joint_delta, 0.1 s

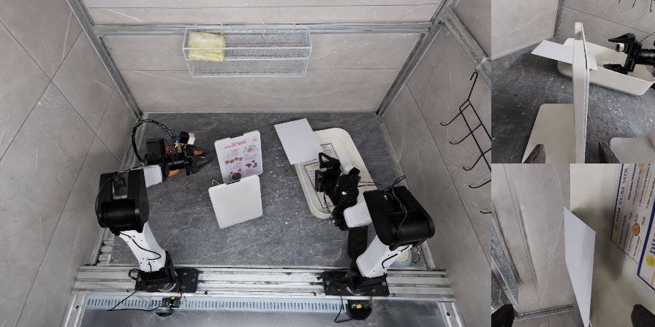R joints 9 101 19 70 -4 90, 398 -226 109, 95 24 -20, -20 -5 -98, 93. L joints 8 107 53 16 77 22, 404 192 154, 31 -94 -14, -90 -34 27, 43. Camera -104 28 932, 52 3 -85, 2 -100 -2

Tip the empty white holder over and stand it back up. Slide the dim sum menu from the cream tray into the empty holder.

R500500500500500500501 L533488534236532709501
